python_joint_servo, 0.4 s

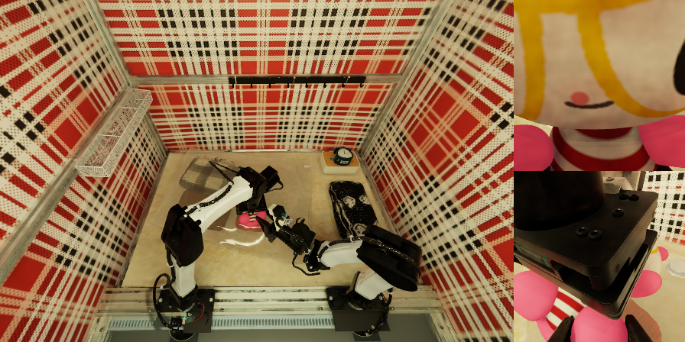R joints 57 91 25 61 10 5, 257 27 163, 69 71 -10, 71 -70 -7, 38. L joints -45 108 98 -78 -13 -55, 288 79 156, 18 11 -98, 20 -98 -8, 64. Camera -119 54 892, 63 -1 -77, -1 -100 0
right.servo_j([0.997, 1.596, 0.434, 1.071, 0.177, 0.089])
right.gripper.move(0.038)
left.servo_j([-0.780, 1.879, 1.719, -1.354, -0.221, -0.967])
left.gripper.move(0.064)

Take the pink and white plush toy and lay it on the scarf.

right.servo_j([0.997, 1.598, 0.434, 1.074, 0.179, 0.088])
right.gripper.move(0.000)
left.gripper.move(0.023)
